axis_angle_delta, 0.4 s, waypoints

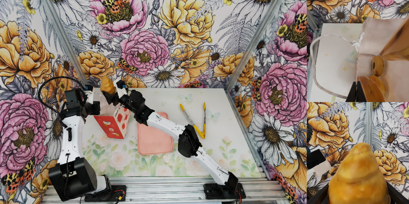R 432 292 337, 55 79 27, 82 -57 -3, 78. L 380 365 254, 74 -15 -65, -11 -99 9, 2. Camera -137 72 888, 65 -2 -76, -2 -100 1

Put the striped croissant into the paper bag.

right position: -1.2 0.5 1.1; rotation: 0.44 -0.71 0.55 4.4; gripper: 7.3
left position: 0.0 0.0 0.0; gripper: 0.0
